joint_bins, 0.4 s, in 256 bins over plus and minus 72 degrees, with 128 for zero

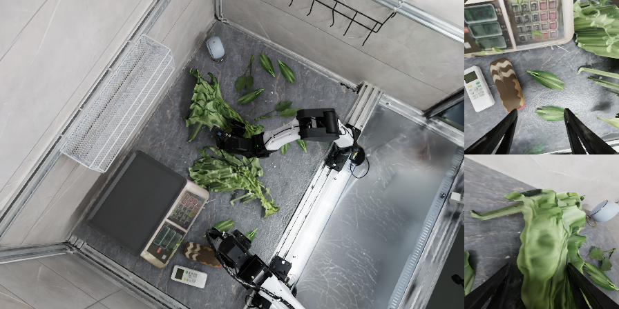R joints 35 123 64 16 43 5, 467 -119 43, 83 -25 -49, -4 -92 39, 83. L joints -13 53 38 -47 -2 -3, 221 258 124, 45 -7 -89, -17 -99 0, 71. Camera 235 199 1312, 11 -19 -98, -86 -50 0

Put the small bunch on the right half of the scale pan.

131 110 126 103 127 140 221 76 154 143 132 108 88 174
